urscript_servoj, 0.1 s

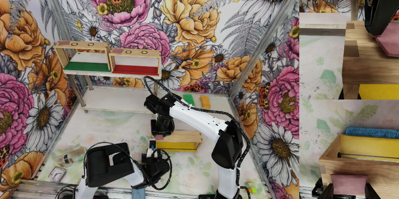R joints 45 113 107 -81 -2 43, 265 -27 141, 0 5 -100, 3 -100 -5, 44. L joints -72 115 38 46 -68 -29, 259 9 52, 98 -2 -19, -2 -100 -1, 7. Camera -113 50 790, 69 -3 -72, -1 -100 4
servoj([0.7921, 1.9784, 1.8621, -1.4147, -0.0424, 0.7548]) # right
rq_move(137) # right
servoj([-1.2547, 2.0147, 0.6606, 0.8101, -1.1908, -0.5058]) # left
rq_move(236) # left

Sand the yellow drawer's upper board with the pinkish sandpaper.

servoj([0.8439, 2.1087, 2.0035, -1.4605, -0.0302, 0.8278]) # right
rq_move(167) # right
servoj([-1.2562, 2.0416, 0.6514, 0.6792, -1.1764, -0.4685]) # left
rq_move(255) # left
